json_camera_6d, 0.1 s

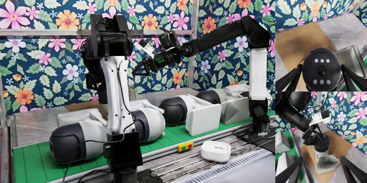R -4 -94 989, -91 35 22, 12 -30 95, 95. L -141 -26 1023, 20 47 86, 97 -19 -12, 94. Camera 411, 1 -96 -27
{"right": {"position": [-0.004, -0.094, 0.989], "rotation": [-0.397, -0.887, -0.236, 0.115, -0.303, 0.946], "gripper": 0.095}, "left": {"position": [-0.141, -0.026, 1.023], "rotation": [-0.104, -0.860, 0.499, 0.975, -0.188, -0.120], "gripper": 0.094}}

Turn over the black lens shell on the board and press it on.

{"right": {"position": [-0.004, -0.094, 0.990], "rotation": [-0.398, -0.887, -0.234, 0.115, -0.301, 0.947], "gripper": 0.096}, "left": {"position": [-0.138, -0.035, 1.022], "rotation": [-0.102, -0.868, 0.487, 0.973, -0.189, -0.133], "gripper": 0.083}}
